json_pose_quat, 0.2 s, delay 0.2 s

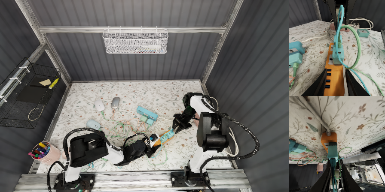R 239 -249 106, -30 43 -85, -86 -51 4, 27. L 190 -142 47, 49 -79 -37, -85 -53 -1, 45. Camera -124 -63 885, 63 -1 -78, -2 -100 0
{"right": {"position": [0.239, -0.249, 0.106], "rotation": [0.116, -0.834, 0.479, 0.247], "gripper": 0.027}, "left": {"position": [0.190, -0.142, 0.047], "rotation": [0.270, 0.722, -0.405, 0.491], "gripper": 0.045}}

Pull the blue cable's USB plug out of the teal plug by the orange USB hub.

{"right": {"position": [0.243, -0.240, 0.093], "rotation": [0.127, -0.839, 0.480, 0.222], "gripper": 0.026}, "left": {"position": [0.211, -0.184, 0.054], "rotation": [0.295, 0.697, -0.397, 0.519], "gripper": 0.044}}
